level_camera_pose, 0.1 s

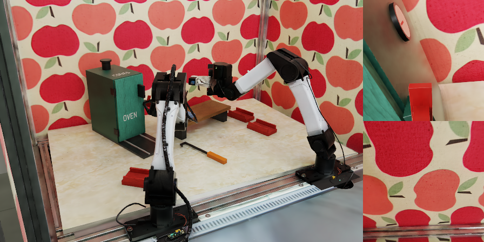R 140 410 1460, -7 0 100, 0 -100 0, 91. L -129 489 1305, -71 2 71, 66 36 66, 55. Camera 632, 0 40 92, 100 0 0
R535602615493500600500400500091 L468622576429502571566536566055

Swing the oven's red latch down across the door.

R535602615493500600500400500092 L468621577429501570566534566055
